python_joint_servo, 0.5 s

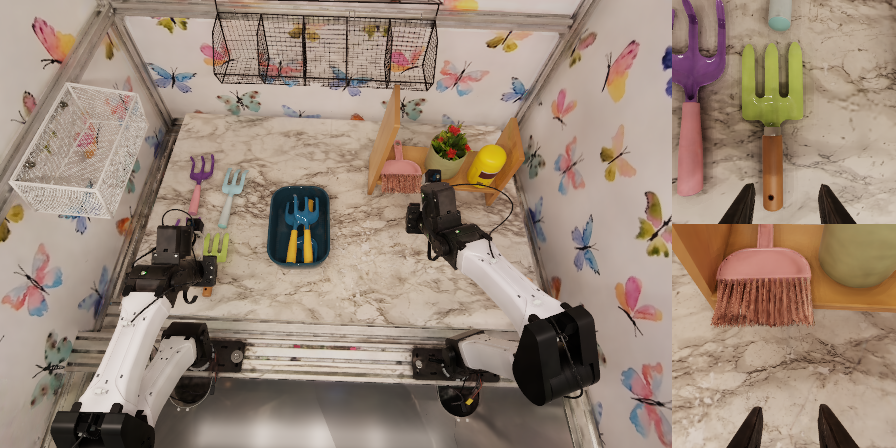R joints 20 72 46 -19 14 13, 340 -219 146, 72 2 -70, 2 -100 -1, 38. L joints 0 42 32 -52 0 -1, 185 303 98, 46 1 -89, 2 -100 0, 44. Camera -126 -6 914, 48 0 -88, 3 -100 2
right.servo_j([0.357, 1.251, 0.801, -0.333, 0.243, 0.224])
right.gripper.move(0.038)
left.servo_j([0.005, 0.736, 0.563, -0.909, 0.007, -0.023])
left.gripper.move(0.044)

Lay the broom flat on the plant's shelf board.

right.servo_j([0.356, 1.235, 0.783, -0.341, 0.246, 0.229])
